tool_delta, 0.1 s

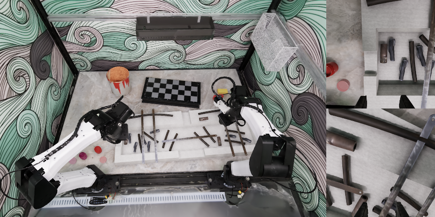R 316 806 461, -6 97 25, 88 -7 48, 30. L -191 762 356, -2 96 28, 100 0 8, 36. Camera 918, 1 83 55, 100 -1 0

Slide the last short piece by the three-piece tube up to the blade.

R514484504507498470499 L500500500500500500500
